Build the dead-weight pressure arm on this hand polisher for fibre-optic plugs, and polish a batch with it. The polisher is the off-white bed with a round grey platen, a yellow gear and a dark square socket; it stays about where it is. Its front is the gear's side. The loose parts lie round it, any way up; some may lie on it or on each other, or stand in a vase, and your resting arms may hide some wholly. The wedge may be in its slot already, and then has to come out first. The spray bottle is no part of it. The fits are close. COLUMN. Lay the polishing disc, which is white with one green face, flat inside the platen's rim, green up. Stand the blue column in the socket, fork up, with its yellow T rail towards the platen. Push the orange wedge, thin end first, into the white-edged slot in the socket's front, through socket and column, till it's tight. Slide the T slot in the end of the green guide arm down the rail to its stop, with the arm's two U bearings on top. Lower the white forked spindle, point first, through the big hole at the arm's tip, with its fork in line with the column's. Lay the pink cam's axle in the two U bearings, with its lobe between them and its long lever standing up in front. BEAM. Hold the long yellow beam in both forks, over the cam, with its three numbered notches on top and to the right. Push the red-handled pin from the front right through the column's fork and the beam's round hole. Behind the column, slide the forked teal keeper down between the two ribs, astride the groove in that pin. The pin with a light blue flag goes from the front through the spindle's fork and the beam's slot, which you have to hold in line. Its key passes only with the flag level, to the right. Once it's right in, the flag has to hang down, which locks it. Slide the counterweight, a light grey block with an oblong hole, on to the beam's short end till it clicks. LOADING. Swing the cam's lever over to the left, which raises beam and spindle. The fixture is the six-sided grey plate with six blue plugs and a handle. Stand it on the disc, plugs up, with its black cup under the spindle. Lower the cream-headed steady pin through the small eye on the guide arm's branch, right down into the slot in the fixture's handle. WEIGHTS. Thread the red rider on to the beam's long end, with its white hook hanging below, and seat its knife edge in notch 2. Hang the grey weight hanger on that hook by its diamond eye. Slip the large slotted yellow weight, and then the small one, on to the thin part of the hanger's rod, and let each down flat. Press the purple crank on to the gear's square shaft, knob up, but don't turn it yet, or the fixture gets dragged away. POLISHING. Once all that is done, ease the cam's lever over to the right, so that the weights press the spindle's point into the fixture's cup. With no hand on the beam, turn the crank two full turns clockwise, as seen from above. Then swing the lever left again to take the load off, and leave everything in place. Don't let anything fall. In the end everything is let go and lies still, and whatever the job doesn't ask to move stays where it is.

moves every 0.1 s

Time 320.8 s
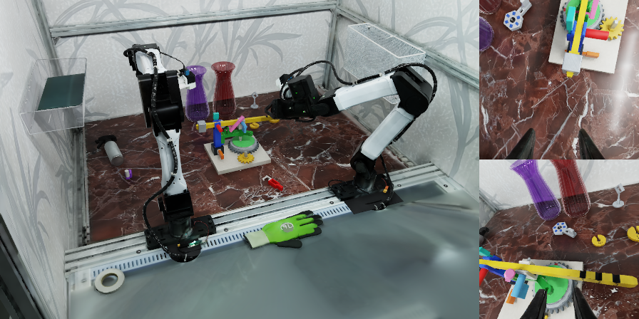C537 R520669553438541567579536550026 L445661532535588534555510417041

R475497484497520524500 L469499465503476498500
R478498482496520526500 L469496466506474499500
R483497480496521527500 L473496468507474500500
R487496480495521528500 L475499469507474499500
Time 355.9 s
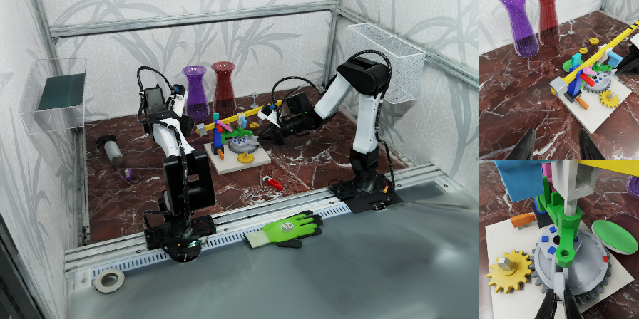C537 R512697550412547508509500600009 L455660516527547584595500469042

hold
hold
hold
R503499500 L500495508495498497540
R506499501 L500490515491497494540
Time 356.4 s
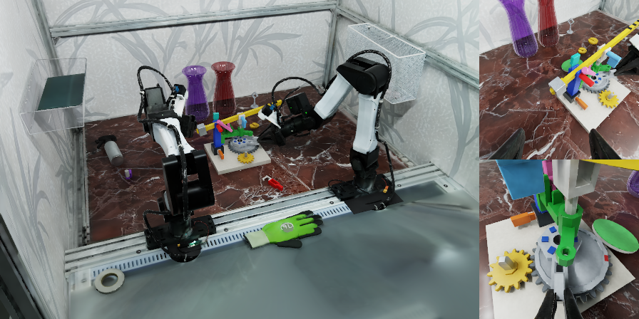C537 R513698550412547508509500600009 L456660516527547584595500469060

R507497500 L499484528485494491533
R508495500 L496481535481491490513
R516493498 L498485538479488490507
R525492496 L499491538478486490500
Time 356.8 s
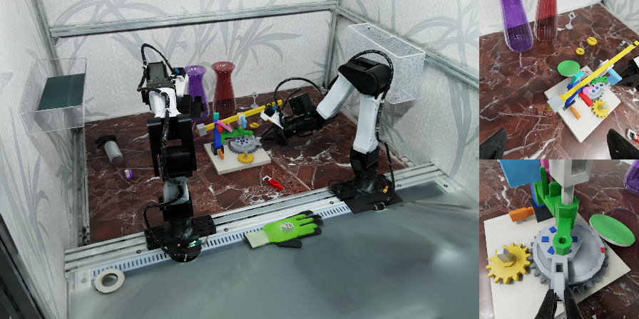C537 R516698550413548510511500599009 L457654530531560574595484473093

R522493495 L498496524483488493500
R522493494499497500492 L499501525483487495500
R522495492499496500492 L501505528481487496500
R522496491498497500492 L502504528483488497500
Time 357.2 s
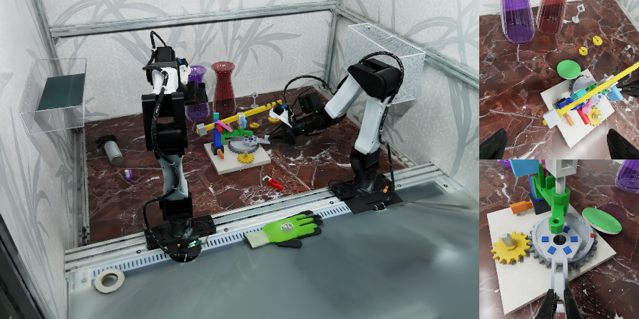C537 R523697551413547511512499599009 L459654538530569566595476483093

R529495492498498500492 L504508529483488497500
R535493493497499500492 L505512526483487498500
R541491495 L507512529483487499500
R540496498497503500492 L510518530483487500500
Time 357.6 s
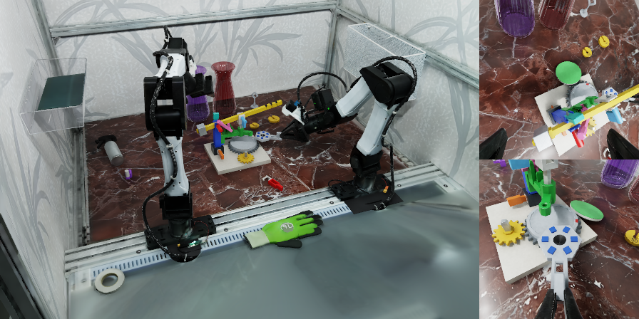C537 R535694553413547517517497598009 L464656551527579556595471495093

R538504500495505499492 L511522528482487502500
R537510501494508499492 L512524528482486502500
R524506499495505499492 L505517517486489503500
R522505499496505500492 L506520514487489504500
